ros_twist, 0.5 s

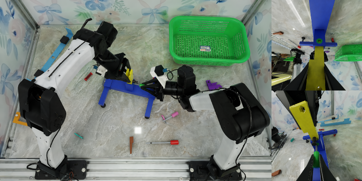R 334 -28 102, 19 96 -22, 93 -24 -26, 14. L 346 37 169, -16 -60 -79, 97 -26 0, 33. Camera -2 0 844, 39 1 -92, 0 -100 -1

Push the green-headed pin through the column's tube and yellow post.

right_twist: {linear: {x: -0.004, y: -0.022, z: 0.001}, angular: {x: 0.00, y: 0.00, z: 0.00}}
right_gripper: {position: 0.000}
left_twist: {linear: {x: 0.000, y: 0.000, z: 0.000}, angular: {x: 0.00, y: 0.00, z: 0.00}}
left_gripper: {position: 0.000}
